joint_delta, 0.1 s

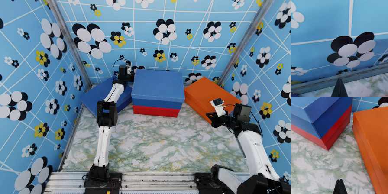R joints -16 61 49 -36 -35 -27, 304 -293 206, 69 40 -61, 45 -89 -7, 0. L joints -8 146 133 -12 4 2, 703 195 170, 88 -20 -42, -22 -97 -1, 0. Camera -118 73 885, 63 0 -77, 1 -100 0

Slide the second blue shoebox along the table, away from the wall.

R494496493534516497500 L495545576428452470500
